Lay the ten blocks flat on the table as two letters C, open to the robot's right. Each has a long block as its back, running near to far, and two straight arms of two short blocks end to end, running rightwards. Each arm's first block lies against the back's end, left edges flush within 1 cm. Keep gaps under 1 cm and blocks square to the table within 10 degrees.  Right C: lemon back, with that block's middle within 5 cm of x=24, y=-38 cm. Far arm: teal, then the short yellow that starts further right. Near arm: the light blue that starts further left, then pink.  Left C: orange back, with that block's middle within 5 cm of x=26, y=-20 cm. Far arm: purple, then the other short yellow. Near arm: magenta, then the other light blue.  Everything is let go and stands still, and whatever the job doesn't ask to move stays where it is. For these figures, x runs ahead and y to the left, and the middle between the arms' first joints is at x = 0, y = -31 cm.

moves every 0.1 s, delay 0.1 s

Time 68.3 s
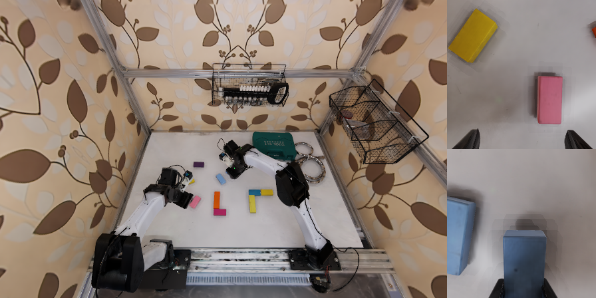C551 R512722379486598514570500572027 L453711344521591535587499451073

R507469468499480499490
R509476454499478499490
R507474448500477501490
R502472454502479504490
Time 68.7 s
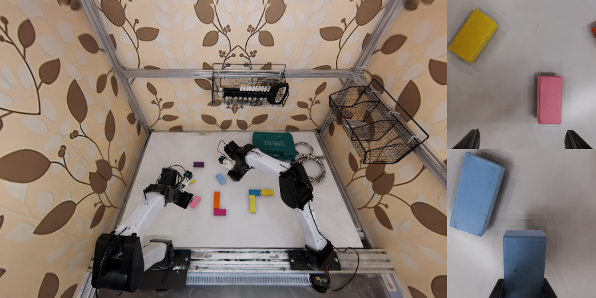C551 R516719368489599507556500583027 L453711344521591535587499451073

R498474458504480506490
R498479461504481506490
R499483459504482506490
R499484458503482506490
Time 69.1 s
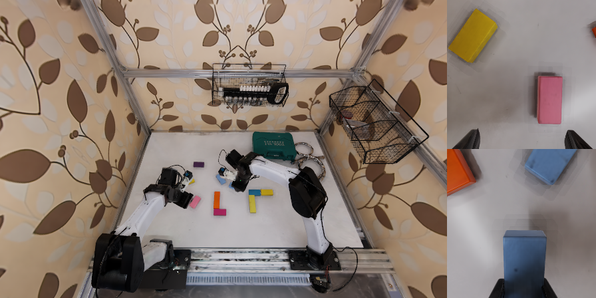C551 R517718355488599504542501591027 L453711344521591535587499451073

R498485458503482507490
R498486459503482507490
R498490458503480507490
R499493459503479506490
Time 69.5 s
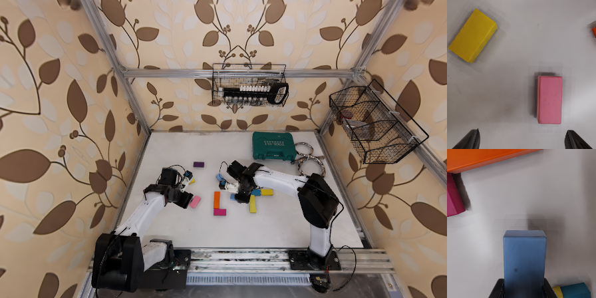C551 R519718339487599502524501597028 L453711344521591535587499451073

R498493468502482506490
R496498478502485506490
R495503487502487506490
R496501492502490506490
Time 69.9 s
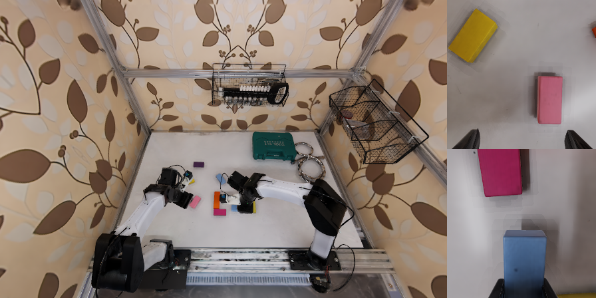C551 R520721331486599500510502599028 L453711344521591535587499451073

R494502495502493506490
R492502498502496506490
R493501498501497505490
R492502497500497504490
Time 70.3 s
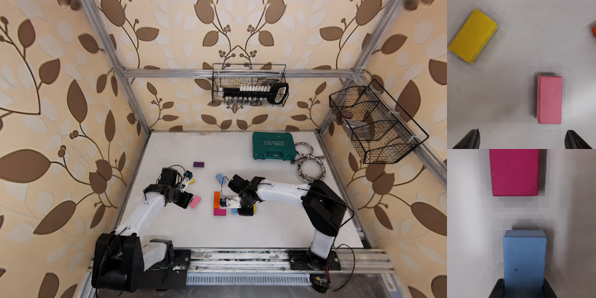C551 R520724330485599501505500600028 L453711344521591535587499451073

R492503497500497504490
R492506495499497503490
R494505495499498502490
R493502495499498502490
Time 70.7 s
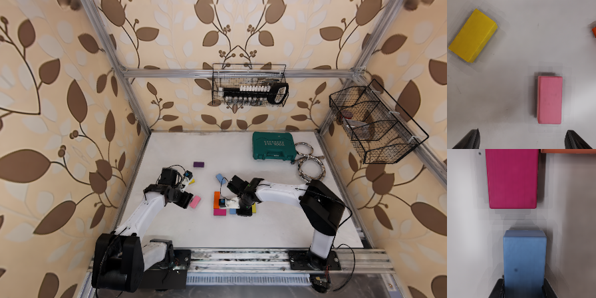C551 R518726330483598502504499600028 L453711344521591535587499451073

R492499495
R492499495
R493499495
R496499496
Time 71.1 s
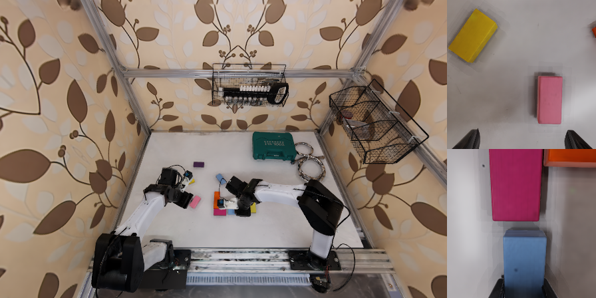C551 R516726330482598502503498600028 L453711344521591535587499451073

R498499496
R498499496
R498499496
R498499496
R499499496
R499499497
R500499497
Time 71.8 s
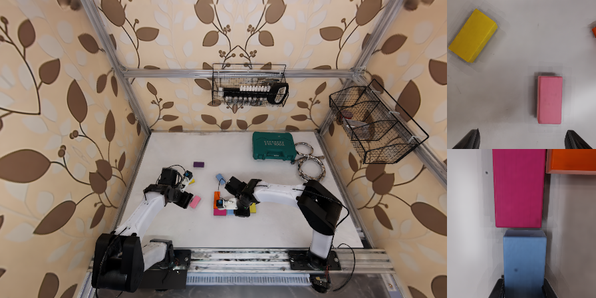C551 R515726330481598502503499600028 L453711344521591535587499451073

R500498498
hold
hold
hold
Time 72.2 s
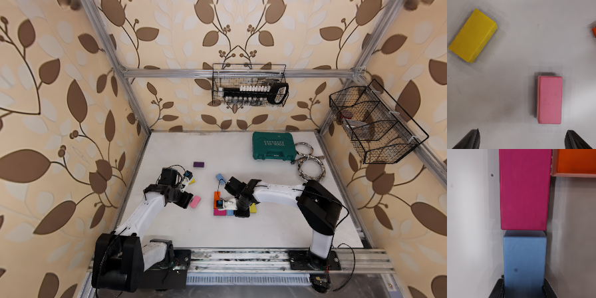C551 R515726329481598501502500600028 L453711344521591535587499451073

R500498501
R500498501
R500498501
R500498501
R500498501
R500498501500500500514
R500499501500500500513
R500499502500500501512
R499499502
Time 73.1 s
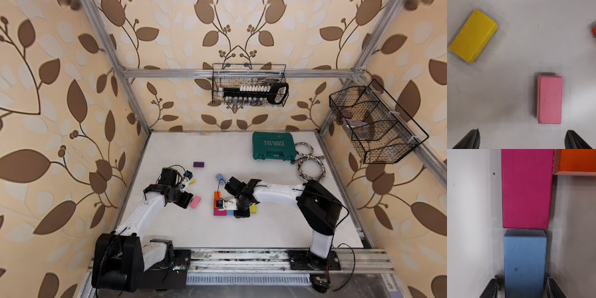C551 R515726329481598500502500600039 L453711344521591535587499451073

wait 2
R499488501
R499476501
R501465501
R503458501
R517462506 L507501506497504502500
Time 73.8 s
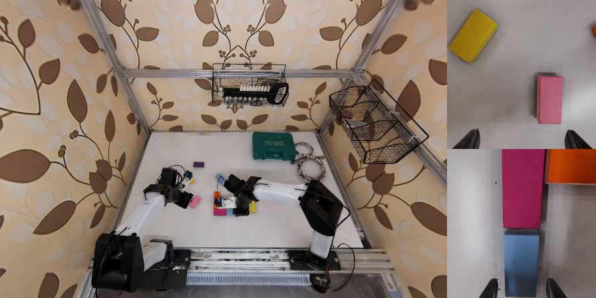C551 R514721330481598500502500600039 L453711344521591535587499451073

R530469512 L515502512494508504500
R531482510 L515501512495507504500
R533487511 L518501516495508505500
R534490511500497498500 L519502516495508506500
